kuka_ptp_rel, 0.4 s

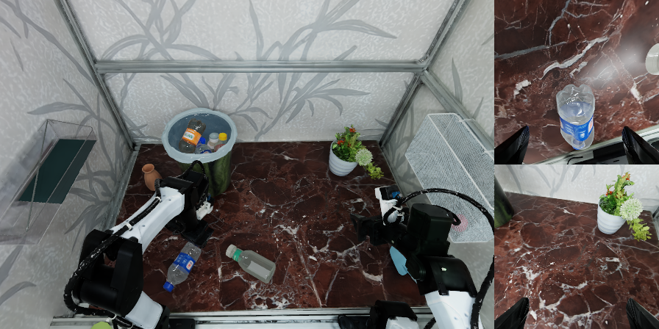R joints -5 36 41 -38 -15 -9, 247 -283 237, 82 18 -54, 21 -98 0, 90. L joints -17 90 65 -68 -1 13, 244 230 105, -5 4 -100, -50 -87 -1, 90. Camera -109 60 886, 64 -1 -77, -1 -100 0

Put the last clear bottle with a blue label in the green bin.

R: GRIP(91.2)
L: PTP_REL {A1 -0.05, A2 0.11, A3 0.15, A4 -0.06, A5 0.07, A6 -0.21}
L: GRIP(91.2)
